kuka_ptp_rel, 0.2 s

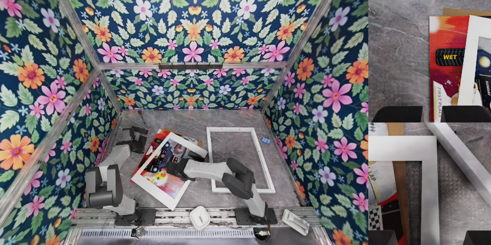R joints 66 122 87 -62 37 101, 216 9 15, 52 -34 -79, -55 -84 0, 20. L joints 6 89 53 -19 16 21, 355 313 59, 58 -21 -79, -34 -94 0, 0. Camera -103 47 903, 63 1 -78, 0 -100 -1

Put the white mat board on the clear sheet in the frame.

R: PTP_REL {A1 -0.04, A2 -0.31, A3 1.26, A4 -1.51, A5 0.00, A6 -0.03}
R: GRIP(0.0)
L: PTP_REL {A1 0.00, A2 0.00, A3 0.00, A4 0.00, A5 -0.10, A6 0.00}
